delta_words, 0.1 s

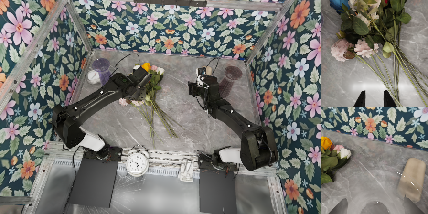R 199 755 550, -21 44 87, 97 -1 24, 70. L -111 753 462, 2 91 41, 100 1 -7, 24. Camera 946, 1 89 46, 100 -1 0

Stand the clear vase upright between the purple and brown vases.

R left 30 up 11 away 21 tipaway 2 ccw 3 close 42 L right 0 tipaway 0 close 1
